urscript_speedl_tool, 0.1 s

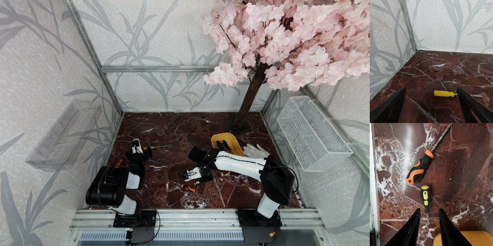R 84 832 302, -14 99 0, -25 -4 97, 33. L -275 785 472, -23 21 95, 97 4 22, 95. Camera 900, 0 77 64, 100 0 0

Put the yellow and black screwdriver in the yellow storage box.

speedl(in_tool([-0.001, 0.000, 0.003, 0.00, 0.00, 0.00]), a=5) # right
rq_move(163) # right
speedl(in_tool([0.000, 0.000, 0.000, 0.00, 0.00, 0.00]), a=5) # left
rq_move(0) # left
